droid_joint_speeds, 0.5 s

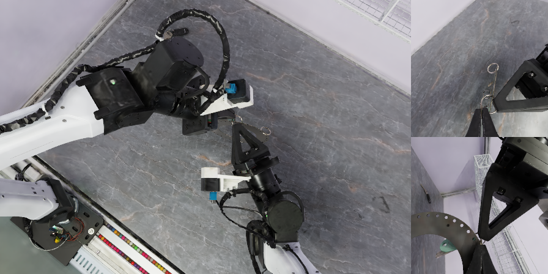R joints 39 119 46 86 -21 -76, 354 59 181, 48 85 21, 3 -26 96, 2. L joints -22 85 68 -26 21 24, 364 93 200, 48 -59 -66, -81 -59 -6, 1. Camera 169 7 769, 22 16 -96, 58 -81 0

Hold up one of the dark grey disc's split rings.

[0.00, -0.01, -0.01, -0.01, 0.00, -0.01, 1.00, -0.04, 0.22, 0.40, -0.49, -0.07, 0.24, 1.00]
